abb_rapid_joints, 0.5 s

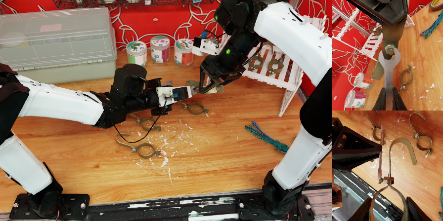R joints 26 92 95 -85 -21 -8, 247 -125 225, -4 38 -93, 55 -76 -33, 50. L joints -49 86 40 28 7 51, 278 -45 172, 53 -79 -30, -68 -19 -71, 10. Camera -254 -4 708, 65 -1 -76, 0 -100 1
T_ROB_R: MoveAbsJ [25.6,91.9,94.8,-85.4,-20.6,-8.1], vmax, fine, tool0;
T_ROB_R: g_MoveTo 50.1;
T_ROB_L: MoveAbsJ [-48.8,86.4,40.4,28.1,6.7,50.9], vmax, fine, tool0;
T_ROB_L: g_MoveTo 10.0;

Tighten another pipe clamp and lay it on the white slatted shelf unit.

T_ROB_R: MoveAbsJ [25.7,91.4,95.0,-85.6,-20.9,-8.1], vmax, fine, tool0;
T_ROB_R: g_MoveTo 7.4;
T_ROB_L: MoveAbsJ [-48.5,86.5,40.2,26.3,6.7,50.9], vmax, fine, tool0;
T_ROB_L: g_MoveTo 0.0;
